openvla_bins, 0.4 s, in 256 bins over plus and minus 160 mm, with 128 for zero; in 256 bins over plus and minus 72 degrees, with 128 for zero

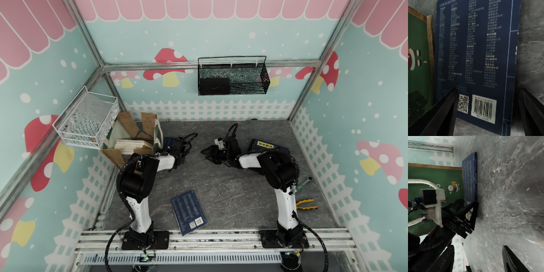R 6 108 975, -87 5 48, 40 63 67, 54. L -178 115 1028, -23 -1 97, 94 25 22, 68. Camera 890, 0 -64 -77

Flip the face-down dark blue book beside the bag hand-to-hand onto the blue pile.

128 128 128 128 128 128 148 120 128 127 129 129 128 186
